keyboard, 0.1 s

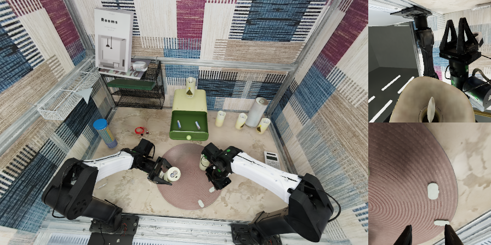R 149 733 268, -8 100 -3, 53 2 -85, 38. L -42 653 265, 92 7 -38, 39 -13 91, 52. Camera 817, 1 75 66, 100 -1 0

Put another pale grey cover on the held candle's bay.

R> d1 f5 s1 l1 L> x41
